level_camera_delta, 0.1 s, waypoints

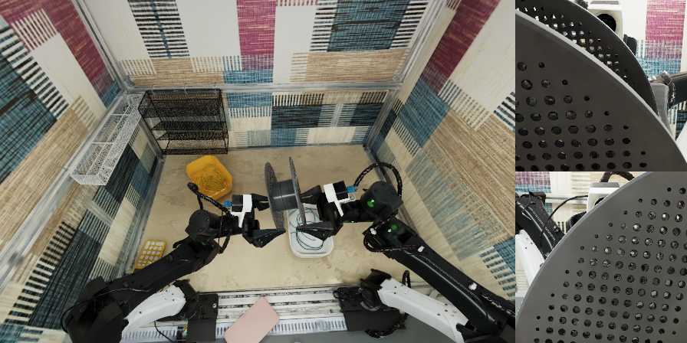R 94 489 263, -100 -6 -5, -5 -1 100, 77. L 42 502 263, 96 -28 5, 5 0 -100, 79. Camera 869, -2 78 63, 100 2 0

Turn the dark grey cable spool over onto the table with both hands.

R479484500503504529460 L474522493493505519459
